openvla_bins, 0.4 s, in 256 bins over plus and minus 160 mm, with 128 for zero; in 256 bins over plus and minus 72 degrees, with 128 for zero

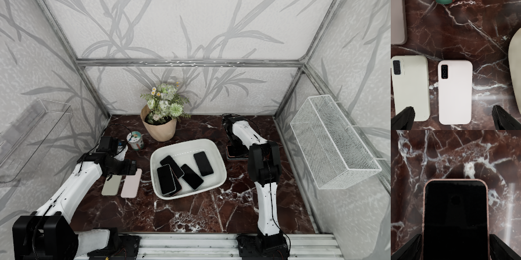R 251 111 933, 41 55 73, 6 78 -62, 72. L -327 184 791, 2 34 94, 100 -1 -2, 87. Camera 847, 0 -62 -78

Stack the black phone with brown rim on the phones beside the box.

128 128 128 128 128 128 172 128 128 128 128 128 128 255
